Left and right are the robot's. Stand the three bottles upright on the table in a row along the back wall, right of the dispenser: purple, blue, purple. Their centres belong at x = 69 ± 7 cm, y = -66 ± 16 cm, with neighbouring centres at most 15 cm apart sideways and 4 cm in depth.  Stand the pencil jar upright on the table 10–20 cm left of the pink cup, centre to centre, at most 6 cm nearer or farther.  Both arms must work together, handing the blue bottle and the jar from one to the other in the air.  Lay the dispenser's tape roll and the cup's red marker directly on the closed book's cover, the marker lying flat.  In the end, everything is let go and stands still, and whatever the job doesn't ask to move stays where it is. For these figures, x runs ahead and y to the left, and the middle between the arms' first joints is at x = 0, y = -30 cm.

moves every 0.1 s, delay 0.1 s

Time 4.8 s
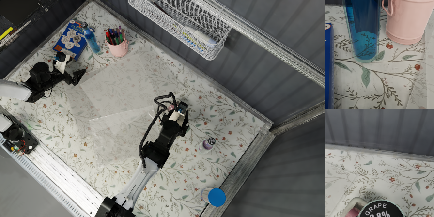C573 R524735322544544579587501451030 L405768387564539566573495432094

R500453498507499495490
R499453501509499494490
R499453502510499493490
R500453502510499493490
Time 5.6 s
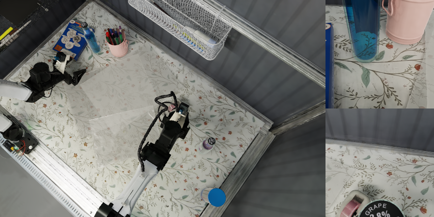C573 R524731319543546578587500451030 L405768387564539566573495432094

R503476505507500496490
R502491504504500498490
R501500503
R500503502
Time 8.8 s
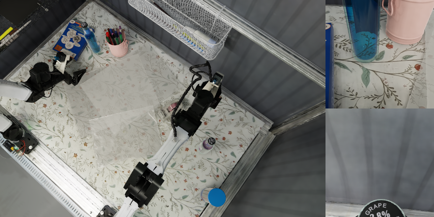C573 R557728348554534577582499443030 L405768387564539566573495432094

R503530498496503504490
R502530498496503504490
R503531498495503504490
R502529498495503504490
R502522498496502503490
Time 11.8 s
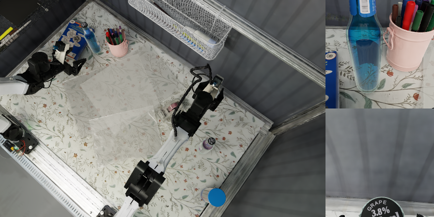C573 R557735347555538575581500441056 L410754394563537568574496433083

R485484479 L502462515501496502482
R482475474503500498500 L503462516501496502482
R483476475503500498500 L502469515501496502490
R482480474503501498500 L503478514500497502500
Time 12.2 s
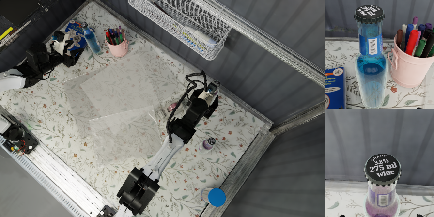C573 R551734339554541574581500441056 L411743399561537570576498435061

R481489472502502498500 L504487513
R480499470501503499500 L506492513
R482502468501504499500 L505497510
R482500468502505498500 L502501506
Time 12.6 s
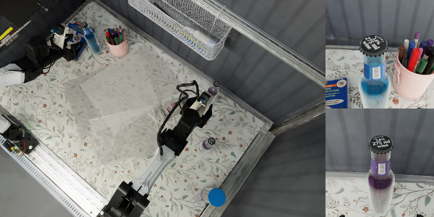C573 R544731328555540573580500440056 L413738403560537571577498436061

R482500467502505498500 L500500503
R482499467503505498500 L500498503
R482498467503505498500 L500497504
R482500467503505499500 L500497504
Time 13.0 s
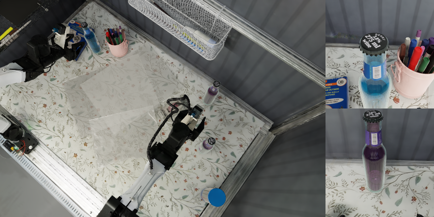C573 R537732315558540571578499437056 L413739403559538571577498436061

R485500466503505499500 L501497503
R488502464502506499500
R491503463502506499500
R497504461501507500500
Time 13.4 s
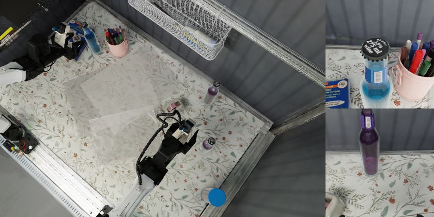C573 R530732303561538570576499435056 L413738404559538571578498437061

R503504458501507500500
R508505458501508500500
R510507463500507500500
R511507471500505501500
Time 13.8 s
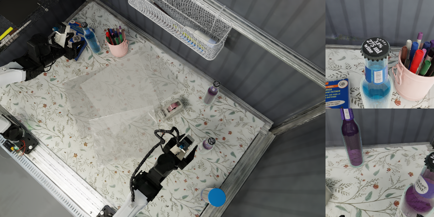C573 R530732289567537565570499428056 L413739404559538571578499437061

R511507478
R509506483500501501500
R506506488
R503505494
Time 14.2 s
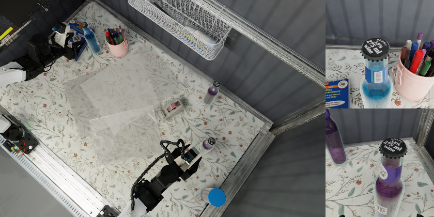C573 R534733279571537561565500424056 L413738404559538571577499437061

R504505500499498500500
R505505504
R508505506
R511505507
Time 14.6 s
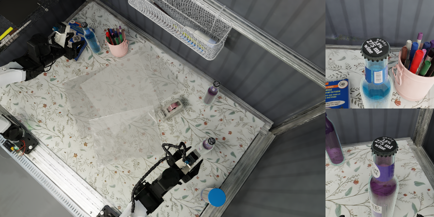C573 R535733278571536561565501424056 L413738404559538571577499437061

R512506508
R512503508499499500500
R510498508
R509496508
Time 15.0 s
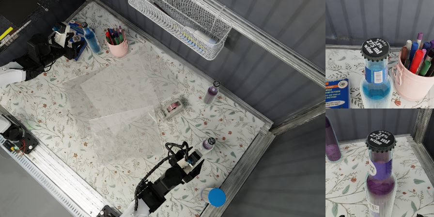C573 R537735278570538560565501424056 L413738404559538571577499437061

R507497507
R507498506
R507499506
R507499506
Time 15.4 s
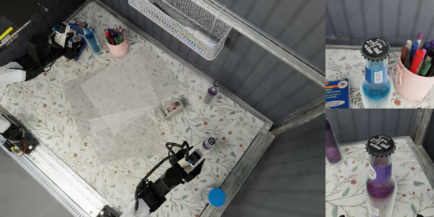C573 R537735279571537560565501424056 L413738404559538571577499437061

R505500505
R502500503
hold
hold
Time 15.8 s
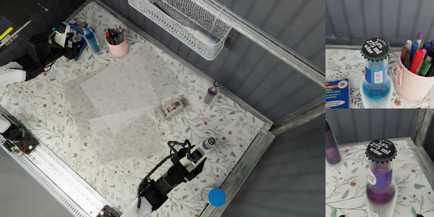C573 R538735280570537561565500424056 L413738404559538571577499437061

hold
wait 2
R509500507
R517500514
R525501521
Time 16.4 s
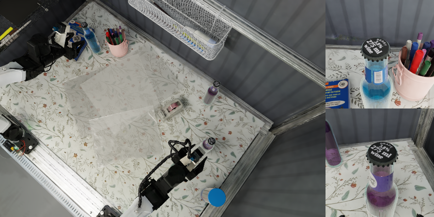C573 R540735281570537561566500424056 L413738404559538571577499437061

R528501523
R526500521
R523499519
R513499511
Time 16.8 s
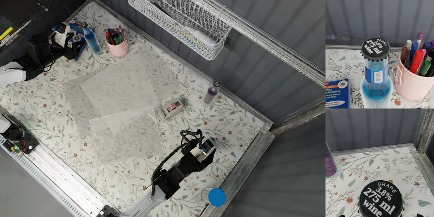C573 R549735289570538561565500424056 L413738404559538571577499437061

R506499505
hold
hold
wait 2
R500501500500500500460
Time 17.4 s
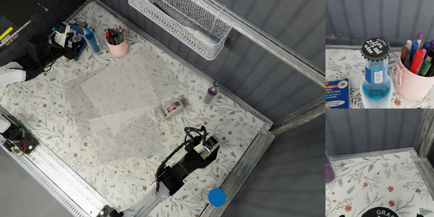C573 R551735291570537561565500424057 L413738404559538571577499437061

R500501500500500500460
R500501500500500500462
R500501500500500500471
R500501500500501500471
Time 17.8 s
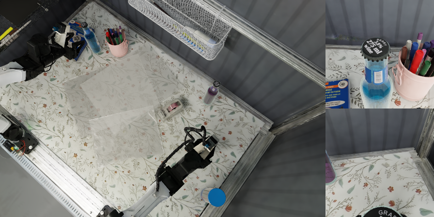C573 R551735291570537561566500425030 L413738404559538571577499437061

R500501500500500500471
R500494500
R500486500
R500475500
R500464500
R499459499
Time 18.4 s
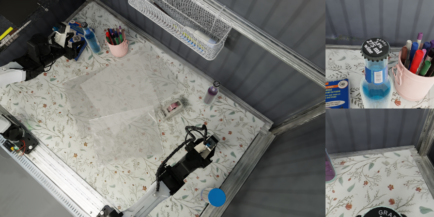C573 R551735291569540560566500425030 L413738404559538571577499437061

R499453499503501497490
R499453499505501494490
R500454500506501493490
R500454500508501491490
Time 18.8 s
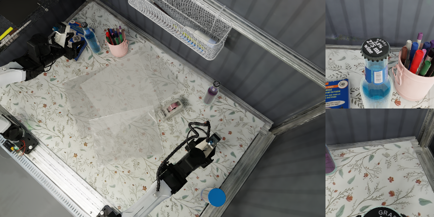C573 R551735291566547558566500425030 L413738404559538571577499437061

R501453501508501491490
R501453501509501490490
R501453501509501490490
R502454501509501490490
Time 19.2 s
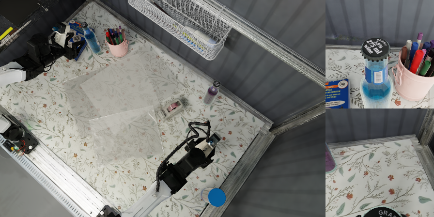C573 R551735291566548558566500425030 L413738404559538571577499437061

R504458502508500491490
R505469502507501493490
R504483502504500495490
R502497502
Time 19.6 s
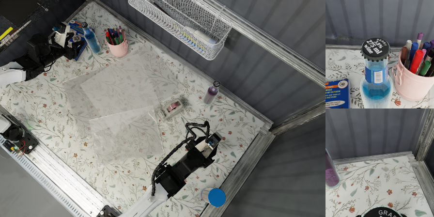C573 R551724291569539560566500425030 L413738404559538571577499437061

R501503501
R501504501
R501504501
R501505500
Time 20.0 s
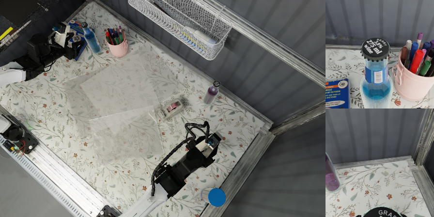C573 R551722291570538561566500425030 L413738404559538571577499437061

R500505500
R500506500
R499507501
R499507500
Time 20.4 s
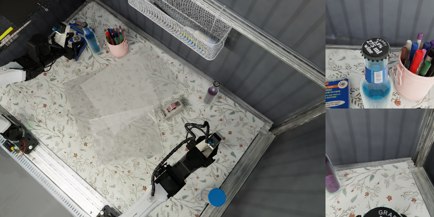C573 R551722291570537561566500425030 L413738404559538571577499437061

R509508506 L504503509
R519510511 L509506519
R530510519499501501490 L515506525
R539505523 L515503527
R540496523 L514498525
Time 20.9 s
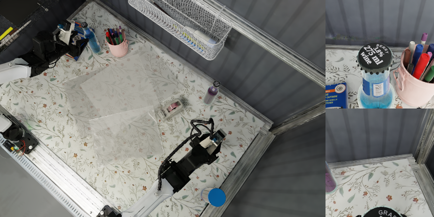C573 R557727295569540560565500424030 L417742409558540571578499437061

R540491523502501498490 L511495522
R540490523502501498490 L509496519
R540494524 L508499517
R539499523500501500490 L504500512
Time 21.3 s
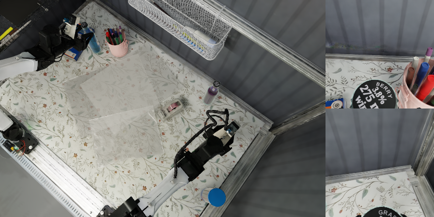C573 R569727302571538559564500423030 L422740416559538572578499437061

R538504522 L501503506
R537507521498501502490 L497504502
R537505521498501503490 L497504501
R537503520498501503490 L497504502
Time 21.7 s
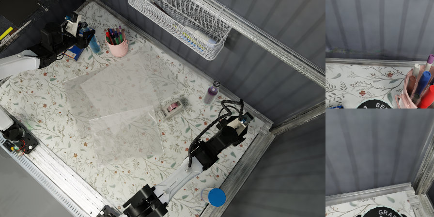C573 R582726311573535559563500422030 L423740418559537572578499437061

R535501519498502503490 L497504502
R527511513498502503490 L498504501
R519523509497502504490 L499503500
R510533503496501505490 L500502500500501501460
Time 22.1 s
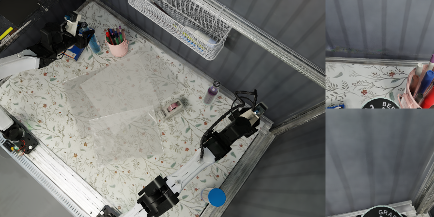C573 R593726318574533559562500422030 L422740418558538572578499437061

R506537500496501505490 L500501500500501500460
R503526498497501504490 L501501500500500500460
R501514497498501503490 L500501500500500500471
R502507497 L500500500500500500471
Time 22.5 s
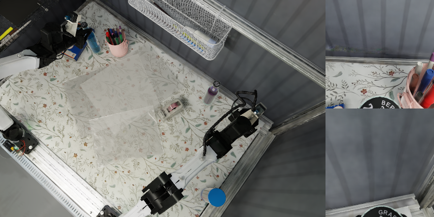C573 R595734319573537558562500422030 L422741418559538572578499437030

R502506497 L500500500500500500471
R502506497 L500493500
R502506497 L500486500
R502506497 L500479500
R501505498 L500474500
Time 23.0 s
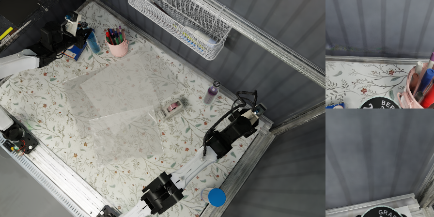C573 R595734319573537558562500422030 L422741418558540571578499437030

R500505499 L500469499
R500505500 L500466499504500498490
R499504500 L500464499505500497490
R499503500 L500461500506500496490
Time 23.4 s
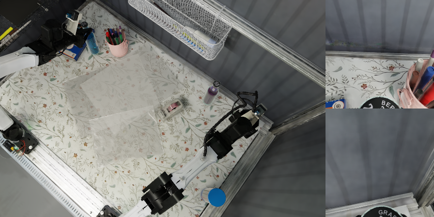C573 R595735318573538557562499421030 L422741418557544569578499437030

R499503500 L500458500507500495490
R499503500 L500455500507500495490
R499503500 L501452500508500494490
R499503500 L501452500508500494490
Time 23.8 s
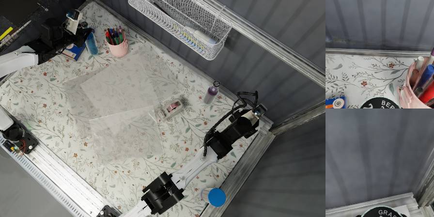C573 R595735318573538557562500421030 L422741418556547568578499437030

R499503500 L501452501509500493490
R499503500 L501452501510500493490
R499503500 L501452501510500493490
R499502500 L501452501511500493490
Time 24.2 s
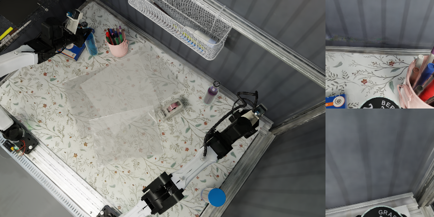C573 R595735318573538557562500421030 L422741418556548568578499437030

R499503500 L501452501511500493490
R499502500 L502453501511500492490
R499502500 L502453502511500492490
R499503500 L503458504510500493490
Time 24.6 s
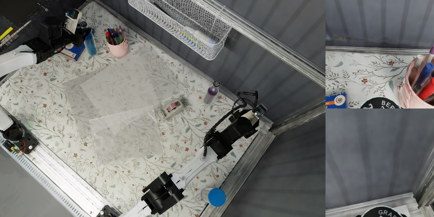C573 R595735318573538557562500421030 L422738417556548568578499437030

R499502500 L504468505509500494490
R499502500 L504481505506500495490
R499502500 L503493504504500497490
R499502500 L502500502
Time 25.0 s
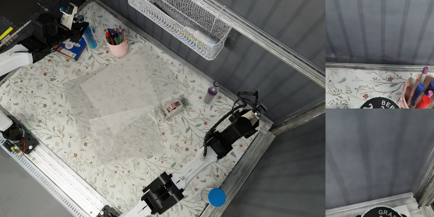C573 R595735318573538557562500421030 L422729418558539571578499437030

R500503500 L501502501
R500502500 L501504500
R500502500 L501506500
R500502500 L500507500
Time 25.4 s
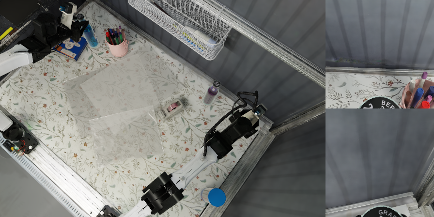C573 R595735318573538557561500421030 L423727418559537572578499437030

L500507500
L500508499
L500508499
R500502500 L500508499
L500508499
L500507500
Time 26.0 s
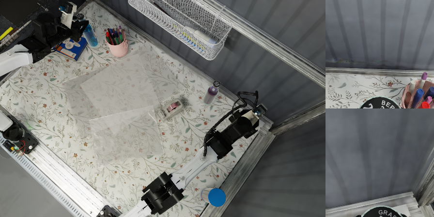C573 R595735318573538557561500421030 L423727418559537572578499437030

L500506500
L500504500
L500504500
R500502500500500500528 L502503494499503501490
R500502500500500500528 L504502487499507501490
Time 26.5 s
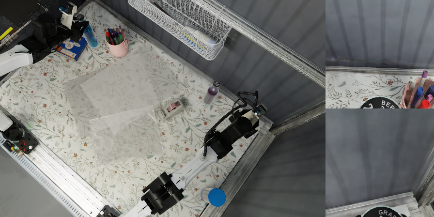C573 R595735318573538557561500421031 L422728418559537572578499437030

R500502500500500500525 L507501474499514501490
R499505499 L510496464500519500490
R489502492 L513486455501523499490
R480498485 L515475451503526497490
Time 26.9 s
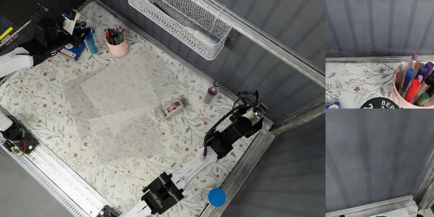C573 R596734318574536557561500421057 L424734412564542564571498429030

R468492479500497501500 L516471451504526497490
R462475478502494499500 L518476450503526497490
R467464483505493496500 L516485457501522499490
R469466493507487495500 L518491454500523500490
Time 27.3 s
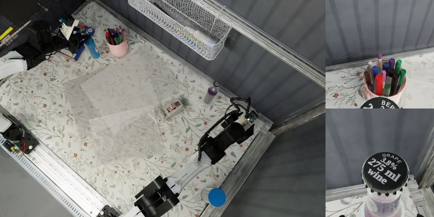C573 R587737313571542557563501422057 L428728401578538550555499416030

R469478501508481496500 L518493450499524501490
R475494503504483498500 L513493457499520501490
R473501507504481499500 L515491454499521500490
R470499509505478498500 L517490452499522500490
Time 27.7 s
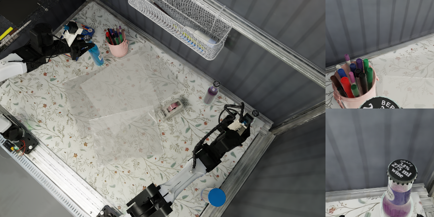C573 R580731312564535569572504431057 L434728391586538535539499408030

R472496508504481498500 L514492458499519500490
R466492507505479498500 L517492453498521501490
R460488507506478497500 L519491451499522500490
R461488505506480497500 L516490456499520500490
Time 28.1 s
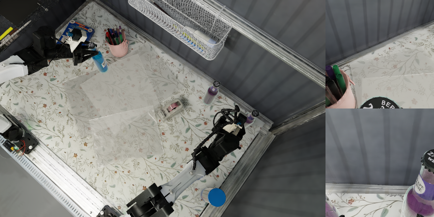C573 R573733315551532580583507444057 L439728381590538521524499403030

R457489505506480497506 L519487455499521500490
R453490505506479497506 L522485455499521500490
R454492504505480497500 L521484459499520499490
R451492504505479497500 L525485458499521499490
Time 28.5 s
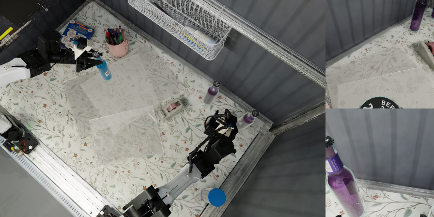C573 R563733316536527589591509460062 L445727369592538507508499400030

R447491504506479497500 L526492458498521500490
R444493504505479497500 L527498459497520502490
R441492505505479497509 L527501458496521503490
R441492504506479497509 L526501457496521503490
